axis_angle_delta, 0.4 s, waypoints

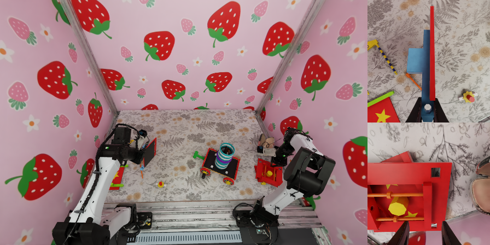R 260 -469 74, 1 0 -100, 90 -44 2, 40. L 258 265 190, 46 -21 -86, -45 -89 -2, 14. Camera -132 66 863, 67 -2 -74, -2 -100 1

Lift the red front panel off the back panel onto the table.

right position: 0.0 -0.5 0.1; rotation: -0.29 0.64 0.71 1.4; gripper: 4.1
left position: -0.5 -0.8 0.1; rotation: -0.41 0.14 -0.90 3.2; gripper: 0.0
